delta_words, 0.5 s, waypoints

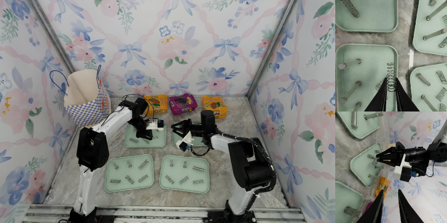R 11 719 491, -93 24 28, -22 -97 10, 30. L -121 799 492, 38 92 -11, 1 -12 -99, 16. Camera 878, -3 76 64, 100 3 0

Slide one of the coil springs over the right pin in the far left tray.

R right 1 down 2 near 1 tipaway 1 tipright 1 open 1 L up 40 away 1 tipnear 3 ccw 25 tipright 4 close 16
